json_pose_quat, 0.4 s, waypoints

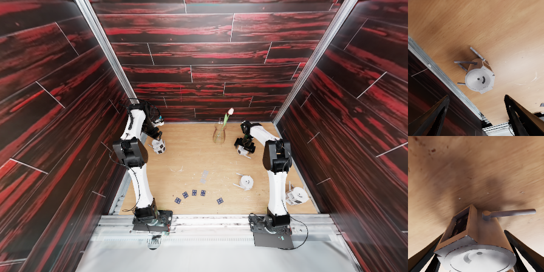R 442 -230 22, -1 1 -100, -45 -89 0, 93. L 437 393 155, 7 2 -100, -48 -88 -5, 93. Camera -58 26 795, 63 4 -78, 5 -100 -1
{"right": {"position": [0.442, -0.230, 0.022], "rotation": [0.003, -0.973, 0.231, 0.007], "gripper": 0.093}, "left": {"position": [0.437, 0.393, 0.155], "rotation": [0.016, -0.968, 0.249, -0.031], "gripper": 0.093}}

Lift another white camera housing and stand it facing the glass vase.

{"right": {"position": [0.434, -0.221, 0.068], "rotation": [0.001, -0.973, 0.230, 0.015], "gripper": 0.094}, "left": {"rotation": [0.018, -0.968, 0.248, -0.031], "gripper": 0.094}}
